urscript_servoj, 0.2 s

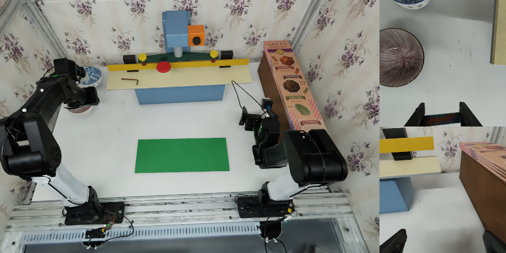R joints 0 89 11 65 6 3, 357 -314 117, 97 -9 -21, -10 -99 -4, 90. L joints 8 100 77 -41 4 0, 413 349 138, 44 -1 -90, 11 -99 6, 39. Camera -145 -25 840, 52 -2 -86, -4 -100 0
servoj([-0.0064, 1.5550, 0.1906, 1.1332, 0.0979, 0.0590]) # right
rq_move(0) # right
servoj([0.1334, 1.7382, 1.3381, -0.7231, 0.0676, -0.0034]) # left
rq_move(144) # left

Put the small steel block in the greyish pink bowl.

servoj([0.2618, 1.8905, 1.6102, -0.7401, 0.0230, 0.0390]) # left
rq_move(175) # left
